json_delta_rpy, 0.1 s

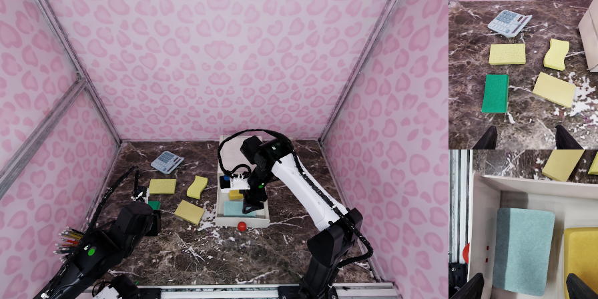R 256 -85 232, -16 35 -92, 99 7 -14, 78. L 220 227 224, 74 -3 -68, -3 -100 1, 54. Camera -78 -12 896, 65 -1 -76, -1 -100 0

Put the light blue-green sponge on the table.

{"right": {"position": {"x": 0.4, "y": 0.0, "z": -0.3}, "rotation": {"roll": 0.0, "pitch": 0.2, "yaw": -0.2}}, "left": {"position": {"x": 4.8, "y": 7.2, "z": 0.6}, "rotation": {"roll": 0.0, "pitch": -0.2, "yaw": 0.2}, "grip": 0.59}}
